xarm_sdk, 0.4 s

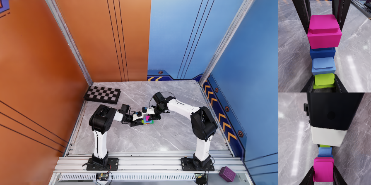R 302 -8 82, -7 54 -84, 100 9 -3, 31. L 299 46 13, -3 -90 -44, -100 2 3, 32. Camera -121 59 900, 64 1 -77, 1 -100 -1
right.set_servo_cartesian([302.1, -8.3, 81.7, -178.1, -33.3, 94.4])
right.set_gripper_position(280)
left.set_servo_cartesian([299.2, 46.2, 13.0, 175.6, -63.7, -87.1])
left.set_gripper_position(291)

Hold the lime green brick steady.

right.set_servo_cartesian([303.0, -6.7, 73.1, -176.7, -32.6, 93.6])
right.set_gripper_position(175)
left.set_servo_cartesian([299.1, 46.1, 12.8, 175.6, -63.7, -87.1])
left.set_gripper_position(174)
